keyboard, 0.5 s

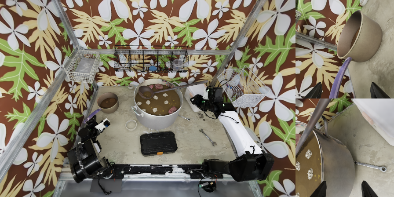R 311 641 483, -24 69 68, 82 52 -24, 51. L -353 769 418, -4 20 98, 44 88 -16, 70. Camera 890, 0 78 62, 100 0 0

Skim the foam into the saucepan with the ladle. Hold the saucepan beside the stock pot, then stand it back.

R> a35 r69 w42 k5 e1 j11 x1 L> a61 f16 s31 j20 x1
